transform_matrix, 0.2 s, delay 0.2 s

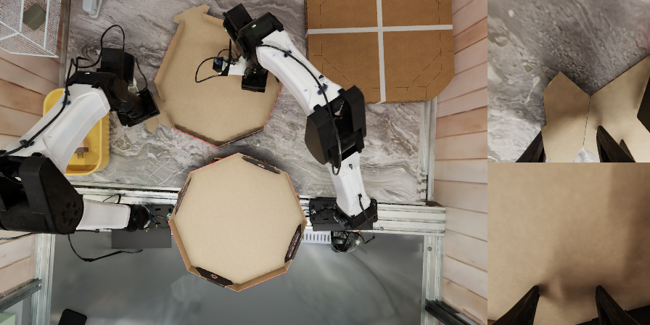R 402 -51 16, 0 -1 -100, 99 -16 0, 59. L 305 270 18, 0 -3 -100, 38 -92 2, 48. Camera 139 -13 739, 2 0 -100, -3 -100 0
right matrix: 0.156 0.988 0.002 0.402 0.988 -0.156 -0.013 -0.051 -0.012 0.004 -1.000 0.016; gripper: 0.059
left matrix: 0.925 0.381 -0.004 0.305 0.380 -0.924 -0.028 0.270 -0.014 0.024 -1.000 0.018; gripper: 0.048

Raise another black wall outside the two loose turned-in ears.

right matrix: 0.139 0.990 -0.008 0.401 0.990 -0.139 -0.011 -0.048 -0.012 -0.006 -1.000 0.001; gripper: 0.060
left matrix: 0.933 0.355 0.059 0.315 0.360 -0.918 -0.164 0.247 -0.004 0.174 -0.985 0.045; gripper: 0.035
